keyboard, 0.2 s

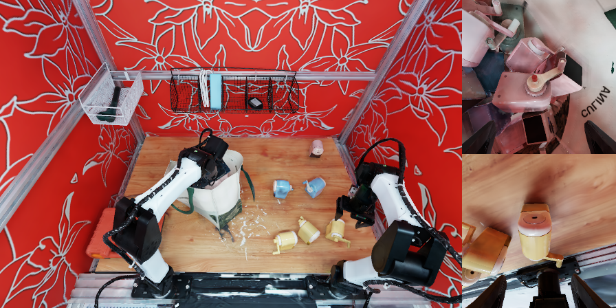R 425 743 321, -7 98 -17, 91 0 -40, 66. L -70 700 485, 3 91 41, 82 -25 51, 91. Camera 880, 0 76 65, 100 0 0

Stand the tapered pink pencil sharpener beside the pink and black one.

L> a7 f18 s1 i1
